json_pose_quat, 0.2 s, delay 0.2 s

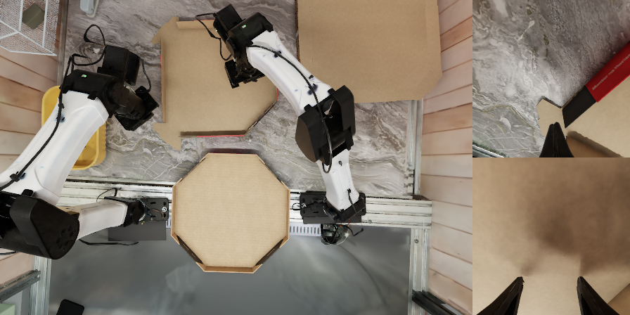R 395 -45 24, 0 -1 -100, 34 -94 1, 59. L 281 238 72, 1 -1 -100, 61 -79 1, 0. Camera 139 -13 739, 2 0 -100, -3 -100 0
{"right": {"position": [0.395, -0.045, 0.024], "rotation": [0.003, 0.985, 0.174, -0.001], "gripper": 0.059}, "left": {"position": [0.281, 0.238, 0.072], "rotation": [0.006, 0.946, 0.323, 0.004], "gripper": 0.000}}

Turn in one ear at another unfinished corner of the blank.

{"right": {"position": [0.395, -0.045, 0.010], "rotation": [0.005, 0.984, 0.179, -0.009], "gripper": 0.060}, "left": {"position": [0.285, 0.243, 0.043], "rotation": [-0.001, 0.927, 0.374, -0.002]}}
